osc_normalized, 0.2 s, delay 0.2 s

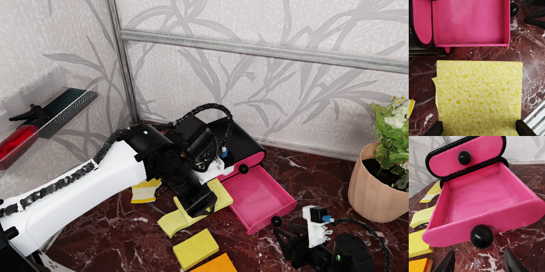R 301 -79 103, 65 70 -28, 63 -71 -31, 52. L 250 133 228, 28 -29 -91, -70 -71 1, 62. Camera -110 29 760, 72 20 -66, 27 -96 0

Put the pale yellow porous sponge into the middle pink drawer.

[-0.003, 0.000, -0.021, 0.000, 0.000, 0.000, -0.12, 0.000, 0.000, 0.000, 0.002, 0.003, 0.000, -0.23]
